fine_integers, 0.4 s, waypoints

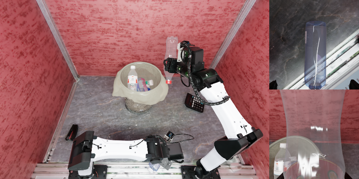R 445 -132 420, 87 26 -41, 17 -96 -24, 60. L 71 -75 139, 26 -24 -94, -63 -77 3, 89. Camera -112 55 880, 63 0 -78, 1 -100 0
44451,-13204,42022,-24165,-337,-14973,5993,7104,-7509,13856,27840,-9842,4927,8923

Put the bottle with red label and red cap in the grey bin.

45743,-7591,45890,-22282,-798,-16669,1923,6032,-6628,11467,28364,-10361,4166,9000
